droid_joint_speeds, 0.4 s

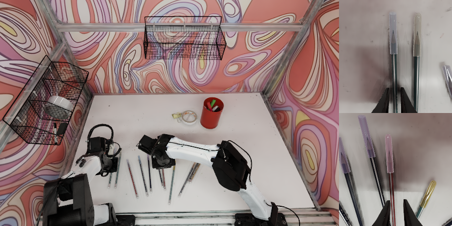R joints 61 132 107 -61 8 54, 246 89 36, 17 1 -99, 12 -99 1, 18. L joints 11 78 31 -25 4 11, 250 342 17, 32 0 -95, -1 -100 0, 18. Camera -117 64 875, 63 -1 -78, -1 -100 0

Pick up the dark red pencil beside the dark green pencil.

[0.00, 0.02, -0.01, 0.04, 0.00, 0.00, 0.81, 0.01, 0.01, 0.01, -0.01, 0.00, 0.01, 0.80]
